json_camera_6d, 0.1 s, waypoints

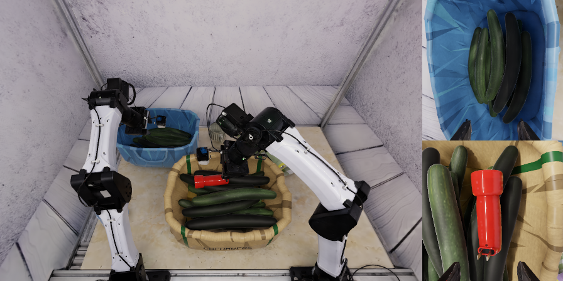R 43 91 617, -34 53 77, -5 -83 55, 48. L -251 -52 771, 25 24 94, -7 97 -23, 39. Camera 803, -1 -66 -75
{"right": {"position": [0.043, 0.091, 0.617], "rotation": [-0.938, -0.146, -0.315, -0.055, -0.833, 0.550], "gripper": 0.048}, "left": {"position": [-0.251, -0.052, 0.771], "rotation": [0.967, 0.007, -0.255, -0.067, 0.972, -0.227], "gripper": 0.039}}

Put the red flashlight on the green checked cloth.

{"right": {"position": [0.014, 0.111, 0.651], "rotation": [-0.935, -0.145, -0.325, -0.078, -0.808, 0.584], "gripper": 0.048}, "left": {"position": [-0.251, -0.052, 0.770], "rotation": [0.965, 0.008, -0.263, -0.069, 0.972, -0.224], "gripper": 0.040}}
